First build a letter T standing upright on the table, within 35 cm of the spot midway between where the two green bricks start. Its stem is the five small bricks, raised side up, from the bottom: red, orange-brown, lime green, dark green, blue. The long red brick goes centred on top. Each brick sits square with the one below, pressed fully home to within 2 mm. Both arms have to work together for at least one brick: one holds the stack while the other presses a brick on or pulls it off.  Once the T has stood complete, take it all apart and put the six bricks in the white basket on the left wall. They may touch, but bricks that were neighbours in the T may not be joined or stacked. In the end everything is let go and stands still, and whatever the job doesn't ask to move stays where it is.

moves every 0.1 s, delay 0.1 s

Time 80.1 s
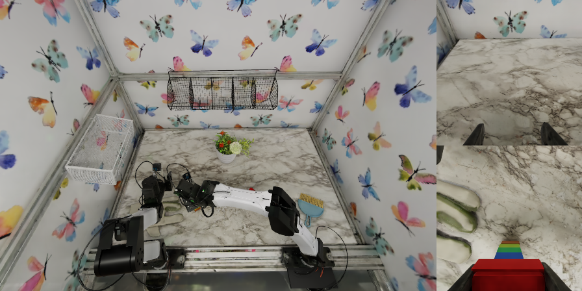C551 R471703334473589536585504553063 L433698365498536593600500502052

R505514497498500496490
R506519497497500495490
R507524497497500494490
R506521496497500494490
R506517496497499495490
R506517496497500495490
R507517496497500495490
R506517496497500495490
R507517496497500495490
R507517496497500495490
R507517496497499495490
R507517496497500495490
R507517496497499495490
R507517495497500495490
R507517496497500495490
R507517495497500495490
R507517496497500495490
R507517495497499495490
R500493500498500497490
R493469504500500500490
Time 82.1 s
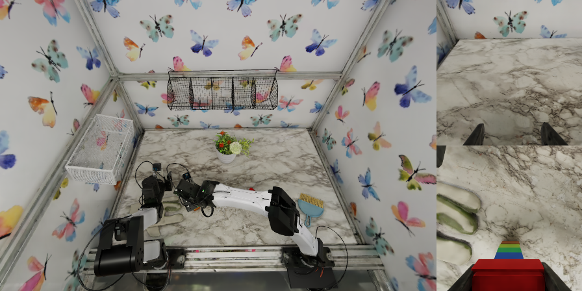C551 R470703334472589537585505553063 L433698365498536593600500502052

R505469507
R522470509499500501490
R526477502
R521479498
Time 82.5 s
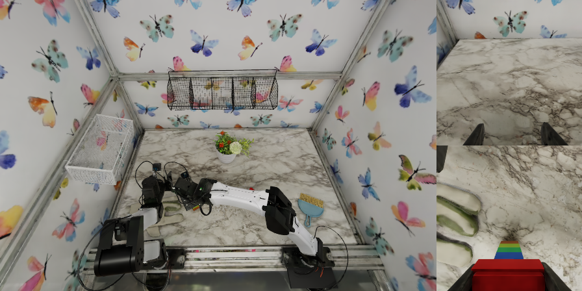C551 R471703336475590536585503552063 L433698365498536593600500502052

R510482493501499503490
R506486491501499503490
R505486492
R505486492
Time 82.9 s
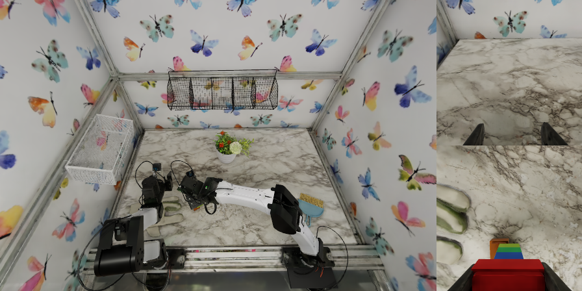C551 R474703337474590536586504551063 L433698365498536593600500502052

R504486492
R504486492
R504486492
R504486492
R504486493
R504486495
